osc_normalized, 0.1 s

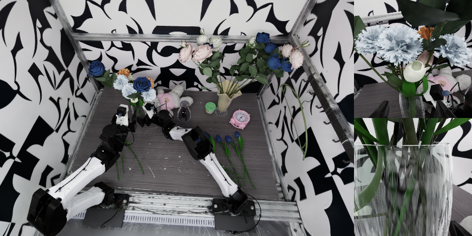R 481 211 99, 43 90 0, 90 -43 1, 90. L 341 205 298, 99 -10 -2, -10 -99 -13, 49. Camera -164 -40 997, 56 3 -83, 5 -100 0

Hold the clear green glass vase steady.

[-0.002, -0.001, 0.001, 0.000, 0.000, 0.000, -0.62, 0.000, 0.000, 0.000, 0.000, 0.000, 0.000, -0.07]
